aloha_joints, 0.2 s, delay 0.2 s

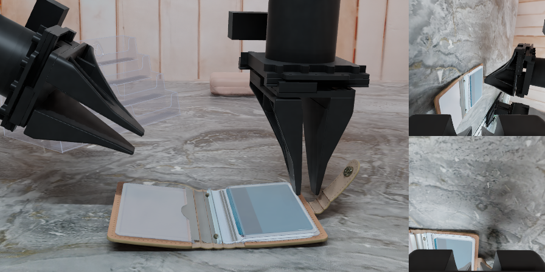R joints 34 103 67 -53 -1 27, 216 -134 28, -1 2 -100, 12 -99 -2, 12. L joints -31 96 38 13 48 -55, 202 8 68, 3 -88 -48, 3 -48 88, 14. Camera -190 -52 187, 96 0 -29, 0 -100 0
[-0.542, 1.684, 0.669, 0.233, 0.830, -0.959, 0.18, 0.588, 1.804, 1.167, -0.932, -0.025, 0.469, 0.16]

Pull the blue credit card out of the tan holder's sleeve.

[-0.542, 1.684, 0.669, 0.233, 0.830, -0.959, 0.19, 0.582, 1.819, 1.139, -0.890, -0.032, 0.464, 0.18]
